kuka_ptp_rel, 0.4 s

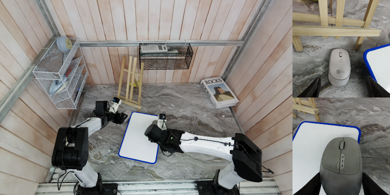R joints 62 93 61 -27 35 55, 268 -13 125, 69 10 -71, -1 -99 -15, 64. L joints -2 97 51 -1 28 12, 413 210 82, 57 -49 -66, -51 -84 19, 74. Camera -104 60 881, 63 -2 -77, -3 -100 0

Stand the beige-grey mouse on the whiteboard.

R: PTP_REL {A1 0.85, A2 5.57, A3 7.73, A4 -3.41, A5 0.12, A6 -0.06}
R: GRIP(46.9)
L: GRIP(74.7)
